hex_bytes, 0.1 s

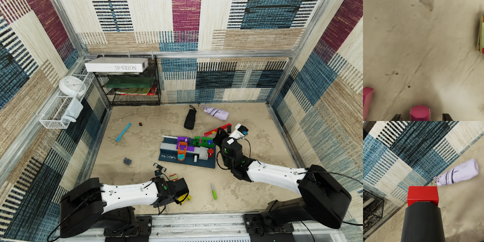R 187 663 480, -2 18 98, 70 70 -12, 16. L -90 841 223, -7 96 25, 96 -1 29, 37. Camera 863, -1 78 63, 100 1 0

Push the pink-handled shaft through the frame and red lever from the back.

800800800800800800E1B8037FD80280080080095E
